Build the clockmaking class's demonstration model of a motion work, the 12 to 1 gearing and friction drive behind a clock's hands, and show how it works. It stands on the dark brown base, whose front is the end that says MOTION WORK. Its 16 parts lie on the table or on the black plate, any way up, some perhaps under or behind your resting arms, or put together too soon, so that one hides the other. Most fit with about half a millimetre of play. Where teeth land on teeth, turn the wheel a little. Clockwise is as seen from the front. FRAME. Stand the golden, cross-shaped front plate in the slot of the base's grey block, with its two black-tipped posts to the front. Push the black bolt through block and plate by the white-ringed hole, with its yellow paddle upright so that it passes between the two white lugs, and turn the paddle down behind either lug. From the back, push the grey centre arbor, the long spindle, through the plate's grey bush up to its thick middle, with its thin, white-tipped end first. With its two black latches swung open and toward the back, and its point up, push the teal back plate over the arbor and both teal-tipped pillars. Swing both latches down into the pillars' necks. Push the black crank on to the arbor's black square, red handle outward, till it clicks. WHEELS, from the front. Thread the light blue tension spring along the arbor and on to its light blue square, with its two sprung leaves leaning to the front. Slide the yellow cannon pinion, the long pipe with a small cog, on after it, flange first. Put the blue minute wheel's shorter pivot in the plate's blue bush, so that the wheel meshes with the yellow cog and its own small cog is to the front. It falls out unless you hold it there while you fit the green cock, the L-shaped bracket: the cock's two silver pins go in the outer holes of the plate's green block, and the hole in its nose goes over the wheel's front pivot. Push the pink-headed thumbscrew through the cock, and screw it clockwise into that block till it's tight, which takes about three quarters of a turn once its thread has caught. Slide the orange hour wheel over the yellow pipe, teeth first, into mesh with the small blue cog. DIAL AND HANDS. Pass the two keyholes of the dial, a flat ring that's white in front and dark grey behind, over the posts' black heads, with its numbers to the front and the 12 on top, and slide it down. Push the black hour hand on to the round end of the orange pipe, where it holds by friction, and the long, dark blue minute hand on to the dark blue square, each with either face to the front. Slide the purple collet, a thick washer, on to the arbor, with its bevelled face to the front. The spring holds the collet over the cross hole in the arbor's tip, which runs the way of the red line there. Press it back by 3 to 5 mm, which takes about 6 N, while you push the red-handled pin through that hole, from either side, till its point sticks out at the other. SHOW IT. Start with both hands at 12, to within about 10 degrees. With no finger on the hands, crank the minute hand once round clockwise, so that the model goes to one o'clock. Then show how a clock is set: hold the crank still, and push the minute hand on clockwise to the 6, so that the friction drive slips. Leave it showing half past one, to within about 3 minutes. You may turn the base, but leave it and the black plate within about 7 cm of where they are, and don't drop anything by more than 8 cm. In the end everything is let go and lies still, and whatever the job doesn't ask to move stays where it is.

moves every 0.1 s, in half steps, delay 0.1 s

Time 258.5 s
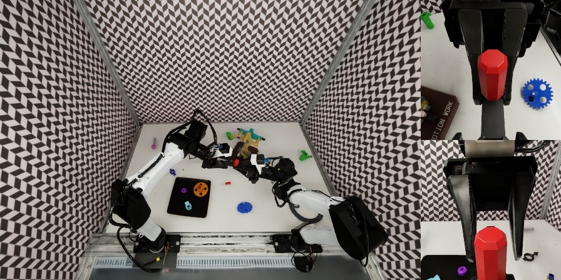C551 R522655345402491519520487597015 L514656345582556489480509402037

L470450498494502502500
L469436516498498498500
L475450518
L494480534488494495500
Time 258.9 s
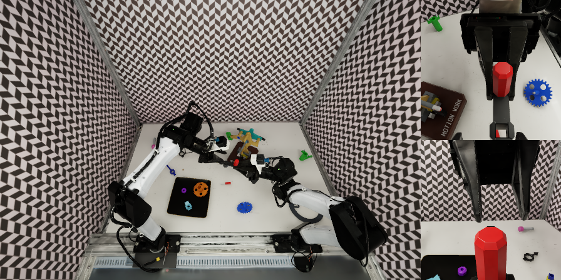C551 R522655345402491519520487597015 L510645348583556493483512402037

L512504551481490493500
L525516570477486490500
L524510562481488489500
L527502568485486485500
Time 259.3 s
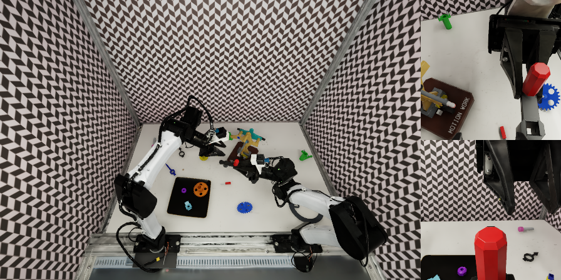C551 R522655345402491519520487597015 L512646355584554493488505401037

L529496572485484483500
L532498586485482481500
L527502572487486483500
R503496520490504503490 L525508574485486483500
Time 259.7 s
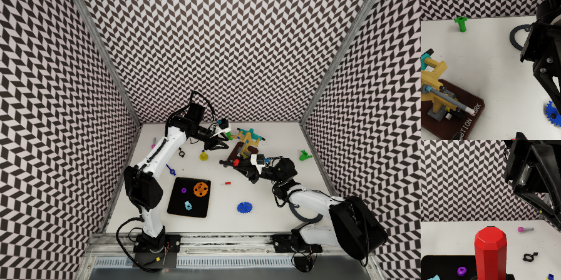C551 R522655345402491519520487597015 L516649367587549497498497400037

R507494540480506503490 L527506576485486481500
R508490558472506506490 L530506590484484479500
R506496554474506504490 L523506575487488483500
R508502554468506504490 L521510575485488483500
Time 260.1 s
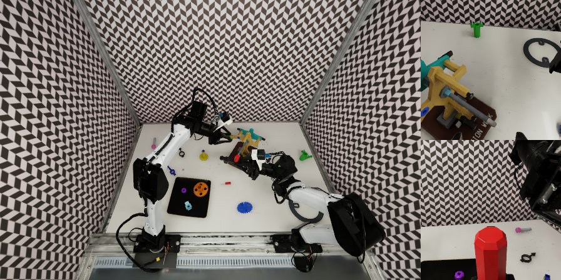C551 R523653349403490522523493597015 L520651377590544500505489401037

R510502553466506504490 L522510579485488481500
R513502565462506505490 L524516589484486477500
R510508555466506504490 L519516573487488481500
R512512553464504505490 L517522573485490481500
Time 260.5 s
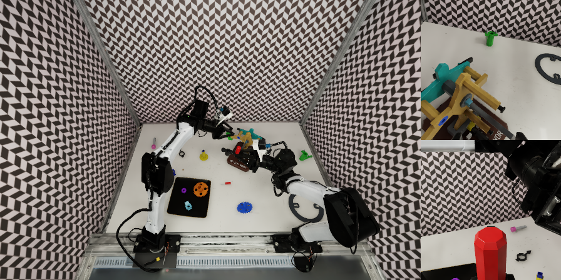C551 R525651358404490527526504596015 L523655388592538503512480403037

R514514553462504507490 L517518577484490479500
R517510565460506507490 L518520587484488475500
R514510553464506507490 L511522571485490481500
R516510553464506507490 L511530569482492479500
